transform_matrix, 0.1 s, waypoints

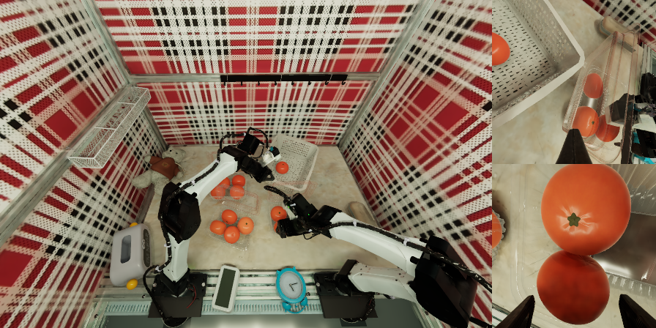R 188 -118 64, 16 29 -94, 22 -94 -25, 82. L 359 -56 200, 0 -73 -68, -85 -35 38, 0. Camera -51 54 796, 64 0 -77, -1 -100 0
right matrix: 0.962 0.221 0.160 0.188 0.168 -0.942 0.292 -0.118 0.215 -0.254 -0.943 0.064; gripper: 0.082
left matrix: 0.520 -0.854 -0.003 0.359 -0.582 -0.352 -0.733 -0.056 0.625 0.383 -0.680 0.200; gripper: 0.000

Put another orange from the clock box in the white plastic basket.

right matrix: 0.957 0.201 0.207 0.197 0.134 -0.945 0.298 -0.111 0.256 -0.257 -0.932 0.056
left matrix: 0.519 -0.855 -0.008 0.359 -0.587 -0.350 -0.731 -0.056 0.622 0.383 -0.683 0.200
